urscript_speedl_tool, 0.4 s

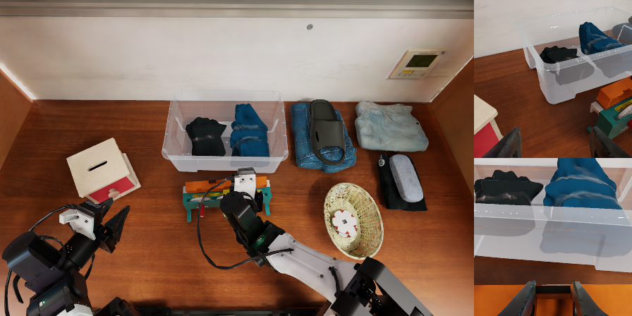R 16 685 291, -8 45 89, 100 1 9, 22. L -280 601 190, 39 27 88, 92 -1 -40, 45. Camera 820, 1 88 47, 100 -1 0

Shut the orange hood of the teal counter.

speedl(in_tool([0.034, -0.007, -0.013, 0.01, 0.43, 0.07]), a=5) # right
rq_move(219) # right
speedl(in_tool([0.000, 0.000, 0.000, 0.00, 0.00, 0.00]), a=5) # left
rq_move(133) # left
